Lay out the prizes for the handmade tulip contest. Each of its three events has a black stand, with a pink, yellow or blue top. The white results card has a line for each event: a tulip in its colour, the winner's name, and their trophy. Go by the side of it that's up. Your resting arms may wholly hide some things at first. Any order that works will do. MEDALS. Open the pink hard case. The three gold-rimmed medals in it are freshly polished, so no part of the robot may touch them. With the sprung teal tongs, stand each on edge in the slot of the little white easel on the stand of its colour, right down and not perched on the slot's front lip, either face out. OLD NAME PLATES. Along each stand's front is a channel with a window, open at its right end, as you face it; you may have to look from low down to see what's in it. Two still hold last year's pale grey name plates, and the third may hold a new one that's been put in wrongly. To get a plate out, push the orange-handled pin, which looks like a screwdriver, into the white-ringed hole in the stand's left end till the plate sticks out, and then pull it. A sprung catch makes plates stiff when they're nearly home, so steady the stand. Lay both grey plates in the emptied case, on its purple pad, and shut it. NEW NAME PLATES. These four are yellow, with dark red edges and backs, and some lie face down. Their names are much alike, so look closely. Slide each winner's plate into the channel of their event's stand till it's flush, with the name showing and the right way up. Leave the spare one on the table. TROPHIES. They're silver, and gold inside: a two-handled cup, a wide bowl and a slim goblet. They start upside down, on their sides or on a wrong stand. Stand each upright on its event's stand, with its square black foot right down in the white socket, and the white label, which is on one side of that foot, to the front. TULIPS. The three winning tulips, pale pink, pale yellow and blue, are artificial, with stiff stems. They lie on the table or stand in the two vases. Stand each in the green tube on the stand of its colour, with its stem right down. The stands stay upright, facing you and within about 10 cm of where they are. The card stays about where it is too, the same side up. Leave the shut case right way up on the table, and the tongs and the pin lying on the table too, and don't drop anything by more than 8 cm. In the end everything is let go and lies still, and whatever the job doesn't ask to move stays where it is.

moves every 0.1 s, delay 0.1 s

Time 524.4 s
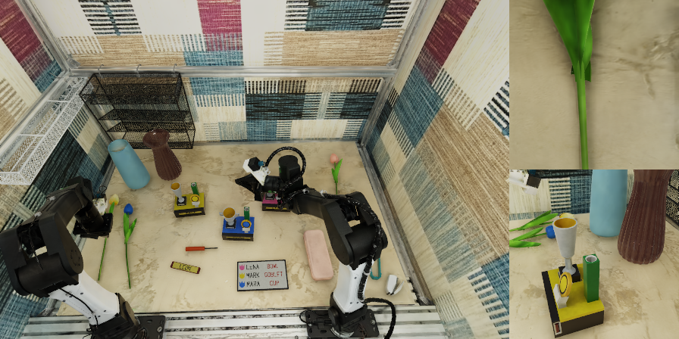C551 R484675378404517524524500597000 L370707344484599499597516517028

L497500501
hold
hold
hold
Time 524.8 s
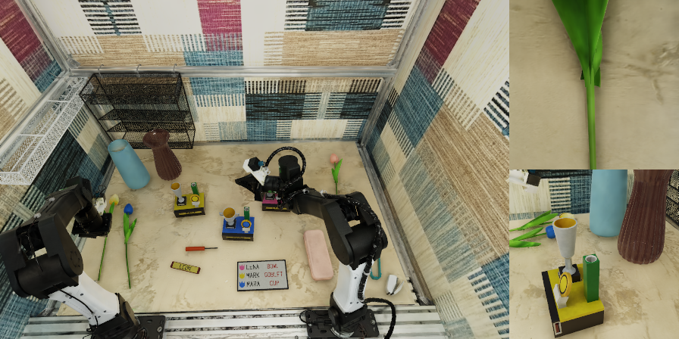C551 R484675378404517524524500597000 L369707344481598501597518517028

hold
hold
L499511500
L497520501500499499500
L497521501
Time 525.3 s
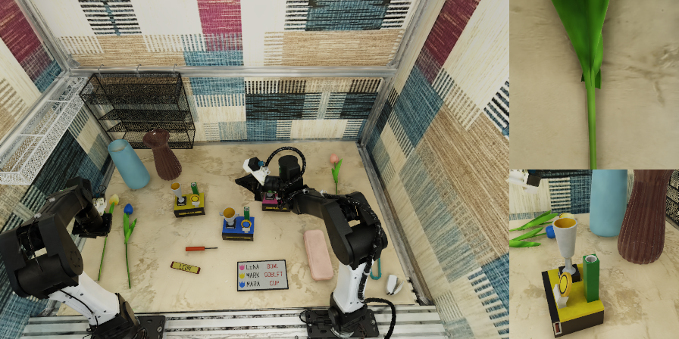C551 R484675378404517524524500597000 L369708344481598501597518517028

L495523503
L496523504
L497521503499499498500
L498519502
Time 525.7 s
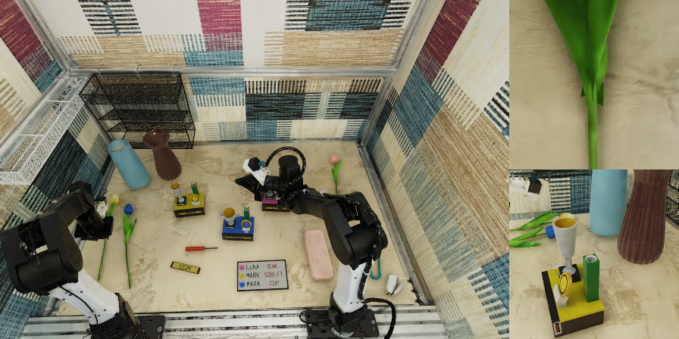C551 R484675378404517524524500597000 L367712344481598501597519517028

L498517502
L499517501
L500515500
L501515500
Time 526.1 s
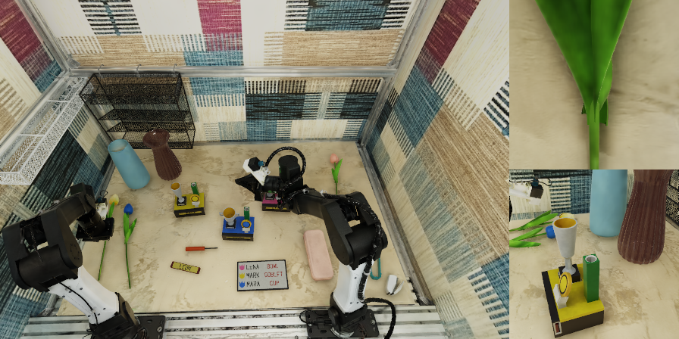C551 R484675378404517524524500597000 L367716345481598501597519518028

L500515500
L500517500
L500516499499500497500
L501513499
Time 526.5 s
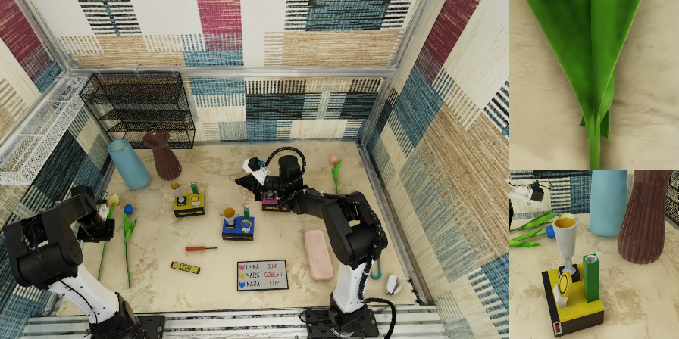C551 R484675378404517524524500597000 L366718345481598502597519518028

L502510500
L503509501
L503509500499500497500
L503508500
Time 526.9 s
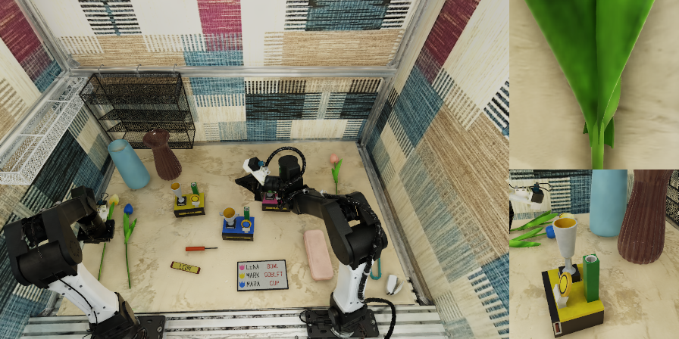C551 R484675378404517524524500597000 L366719345481598501596519518028

L502505500
L502505500
L502505500
L502505500499500498472
L502505500499500498472
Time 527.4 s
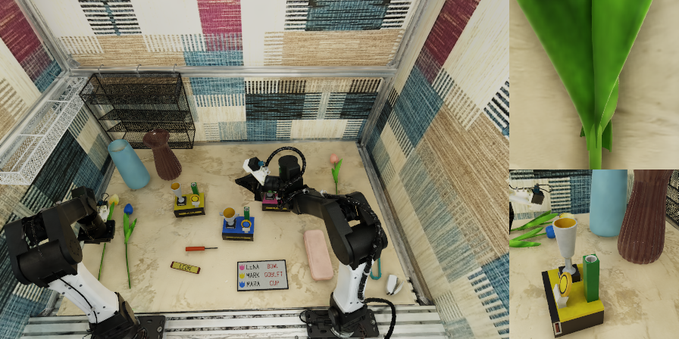C551 R484675378404517524524500597000 L366720345481598501597518518019

L502503500499500499490
L501503499
L501503499
L501503499
L501502499
L501503499
L501503499
L501502499
L501502499
L501502499
L501502499
L501502499
L501503499
L501503499
L501502499
L501502499
L501503499
L502486500500500500497
L503470500
L509455503509500502497
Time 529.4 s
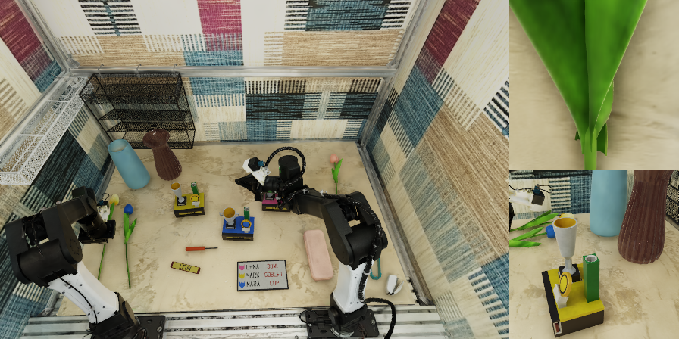C551 R484675378404517524524500597000 L366720345482598501597517518004

L515443508517499505497
L525437510525498507497
L533442509526497508497
L541448508526496507497
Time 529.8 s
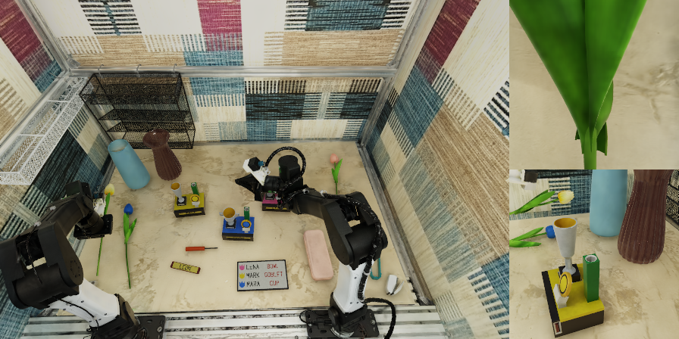C551 R484675378404517524524500597000 L371706346478596515596519521004

L542448511528495506497
L544443513529494507497
L544439514530492507497
L545439514530491507497
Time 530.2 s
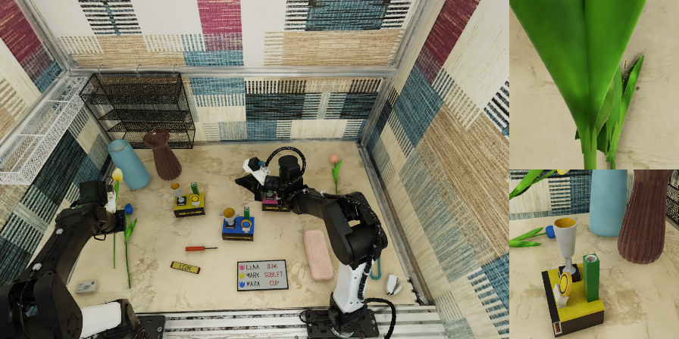C551 R484675378404517524524500597000 L387691348474588539596518523004

L543442512529489506497
L541442512529487506497
L539438514530486506497
L537432519533485506497
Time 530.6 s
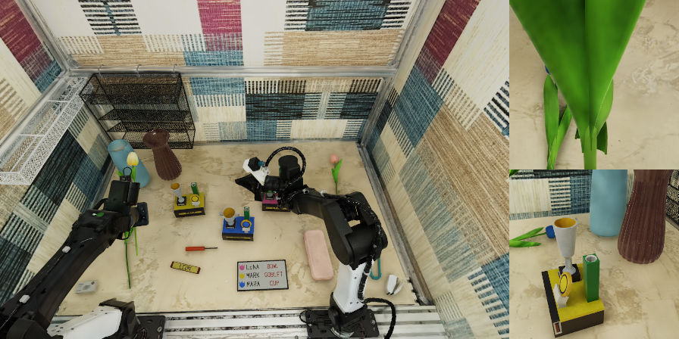C551 R484675378404517524524500597000 L407679352471576558595518525004

L536430522534485505497
L534434525535485505497
L534435529536485505497
L528438530535486503497
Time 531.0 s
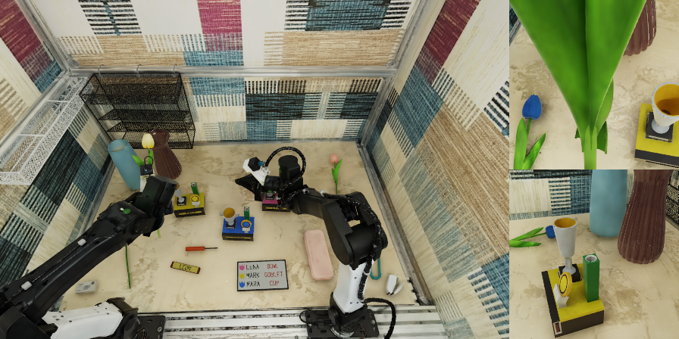C551 R484675378404517524524500597000 L424666359464558573593517532004

L523441530534488502497
L518445528532489501497
L516448530531491501497
L517450534531492501497
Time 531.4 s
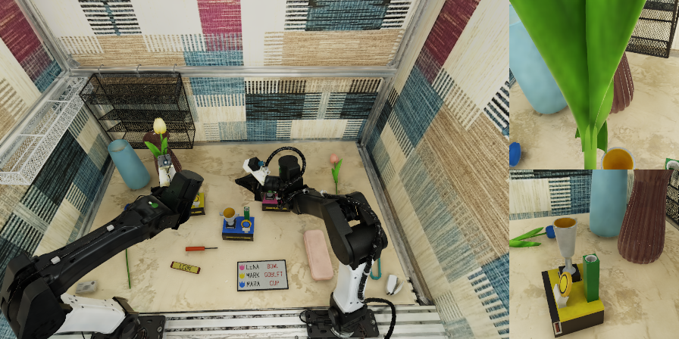C551 R484675378404517524524500597000 L434658369457537582590514541004

L516452532529493500497
L512456531528494500497
L508460528525494499497
L503464519521495498497
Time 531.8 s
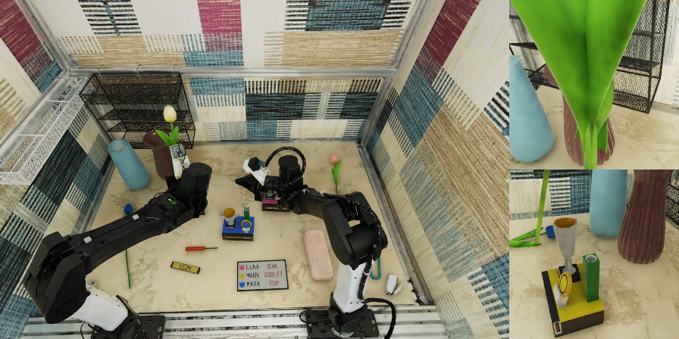C551 R484675378404517524524500597000 L442652382454516587589509545004

L500471515518496498497
L498474513516497498497
L497478510514497497497
L497486505511497498497
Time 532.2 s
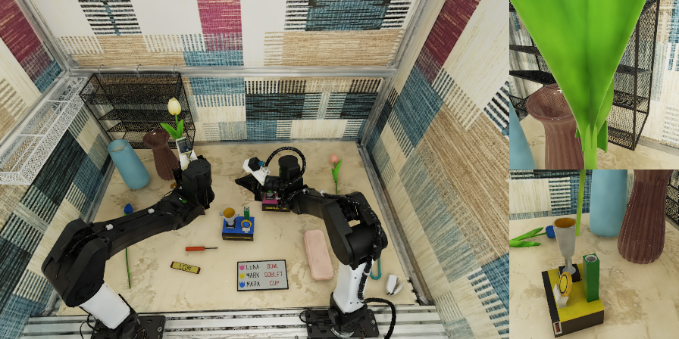C551 R484675378404517524524500597000 L444649388453506588588505547004

L497489500509498497497
L496492497507498497497
L495494497506498497497
L496496497505498497497
